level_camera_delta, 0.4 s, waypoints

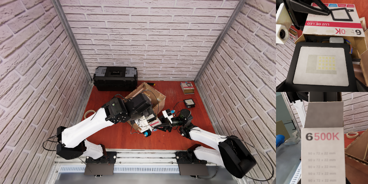R 120 672 282, -99 1 -13, -12 22 97, 37. L 42 555 298, 43 79 44, -80 56 -22, 90. Camera 893, 1 78 63, 100 -2 0

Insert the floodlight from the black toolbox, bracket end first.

R500500500500500500498 L487508495500499504460
